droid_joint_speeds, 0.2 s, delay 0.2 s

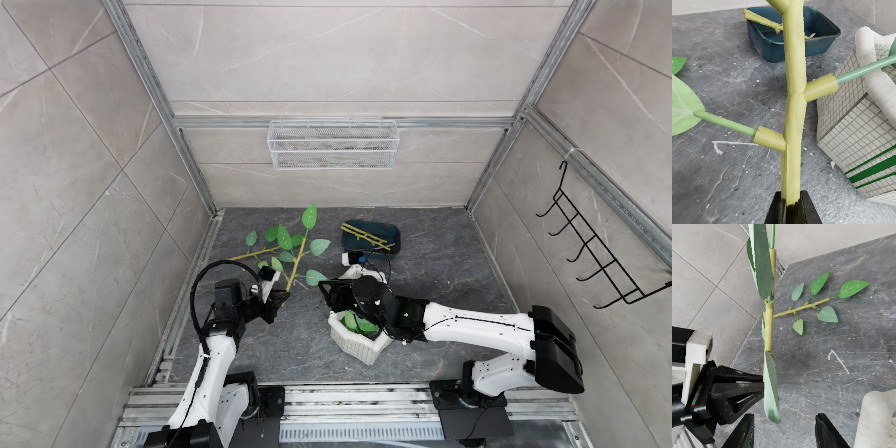R joints 66 82 56 3 18 46, 232 79 239, 64 67 -38, 40 -71 -58, 37. L joints 5 50 25 -18 46 20, 252 210 148, 58 -66 -47, -66 -72 21, 9. Camera -127 77 902, 65 -3 -76, -4 -100 1

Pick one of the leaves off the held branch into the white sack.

[-0.02, 0.19, 0.09, 0.11, -0.05, -0.01, 0.59, 0.00, 0.00, 0.00, 0.00, -0.01, 0.00, 1.00]
